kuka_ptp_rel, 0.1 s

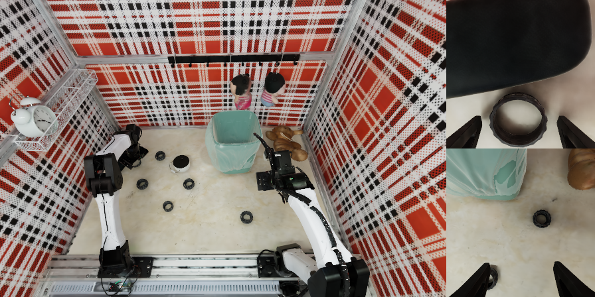R joints 10 63 57 -49 0 0, 284 -256 186, 55 9 -83, 17 -98 1, 72. L joints 6 137 114 -58 -14 -54, 491 396 18, 11 25 -96, 87 -49 -3, 80. Camera -129 -86 890, 63 1 -78, 0 -100 -2

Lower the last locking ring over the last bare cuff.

R: PTP_REL {A1 -0.13, A2 0.06, A3 0.05, A4 0.10, A5 -0.27, A6 -0.25}
R: GRIP(71.6)
L: PTP_REL {A1 0.03, A2 -0.01, A3 -0.07, A4 0.04, A5 0.01, A6 0.03}
L: GRIP(80.5)
